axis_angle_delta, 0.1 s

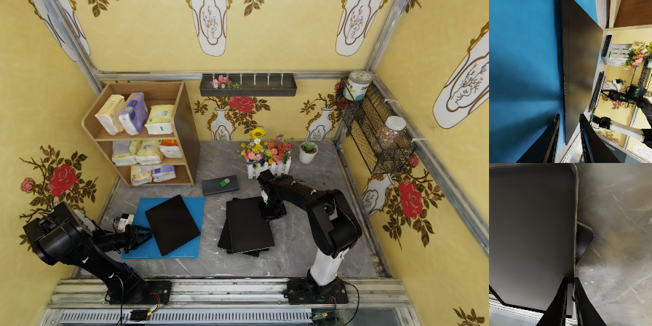R 265 -154 36, -3 12 -99, 16 -98 -12, 9. L 205 329 24, 43 -74 -52, 29 -43 85, 27. Camera -136 -64 882, 64 1 -77, 0 -100 -1

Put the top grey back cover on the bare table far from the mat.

right position: -0.1 -3.5 2.4; rotation: 0.44 -0.20 -0.88 1.5; gripper: 0.0
left position: -0.6 1.9 0.3; rotation: 0.42 -0.17 0.89 4.6; gripper: 2.8
